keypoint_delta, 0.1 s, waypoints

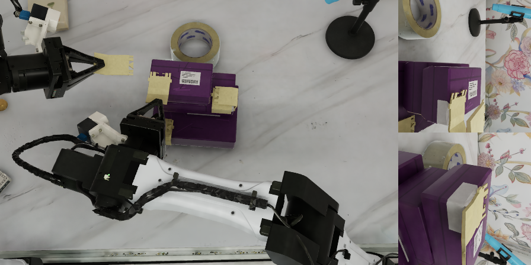R -72 679 294, 24 40 89, 4 -92 40, 29. L -175 636 364, 85 39 35, 43 -90 -2, 2. Camera 851, 0 94 35, 100 0 0

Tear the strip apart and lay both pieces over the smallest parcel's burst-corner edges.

R497501501502502498502502498 L500500502498504497502496497
